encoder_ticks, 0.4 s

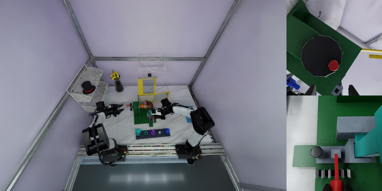R joints 27 101 58 -29 -35 -61, 270 -52 56, -5 62 -78, 100 7 0, 14. L joints 21 79 42 -21 68 -65, 315 257 169, 52 -80 -31, 57 5 82, 37. Camera -126 80 892, 62 -2 -78, -2 -100 1
2359,3194,2711,1716,1651,1351,14,2287,2944,2531,1813,2820,1305,37

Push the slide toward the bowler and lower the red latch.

2308,3217,2647,1826,1524,1329,7,2287,2944,2531,1813,2820,1305,38
